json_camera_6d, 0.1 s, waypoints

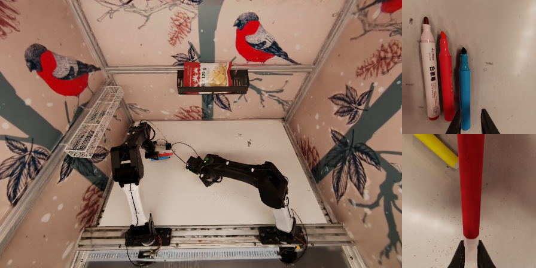R 65 230 864, 21 35 91, 77 -63 7, 14. L -267 138 980, 18 61 77, 15 76 -64, 22. Camera 881, 0 -64 -77
{"right": {"position": [0.065, 0.230, 0.864], "rotation": [-0.601, -0.692, 0.400, 0.772, -0.632, 0.066], "gripper": 0.014}, "left": {"position": [-0.267, 0.138, 0.980], "rotation": [0.973, -0.226, -0.045, 0.146, 0.756, -0.638], "gripper": 0.022}}

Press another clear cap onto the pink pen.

{"right": {"position": [0.080, 0.272, 0.845], "rotation": [-0.313, -0.740, 0.596, 0.932, -0.360, 0.043], "gripper": 0.000}, "left": {"position": [-0.267, 0.140, 0.979], "rotation": [0.973, -0.226, -0.038, 0.149, 0.750, -0.644], "gripper": 0.022}}
